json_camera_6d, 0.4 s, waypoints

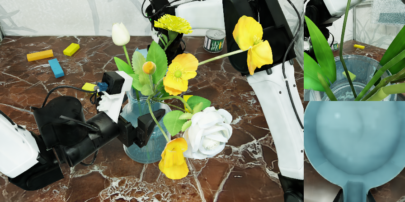R 33 -114 864, -11 37 92, 96 -19 19, 31. L -16 3 564, 73 -47 49, 68 52 -52, 91. Camera 562, 0 -71 -71
{"right": {"position": [0.033, -0.114, 0.864], "rotation": [-0.246, -0.909, 0.337, 0.963, -0.190, 0.189], "gripper": 0.031}, "left": {"position": [-0.016, 0.003, 0.564], "rotation": [0.011, -0.714, -0.700, 0.681, 0.518, -0.518], "gripper": 0.091}}

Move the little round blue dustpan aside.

{"right": {"position": [0.116, -0.138, 0.801], "rotation": [-0.311, -0.910, 0.273, 0.938, -0.247, 0.243], "gripper": 0.010}, "left": {"position": [-0.016, 0.003, 0.564], "rotation": [0.011, -0.715, -0.699, 0.681, 0.518, -0.518], "gripper": 0.091}}
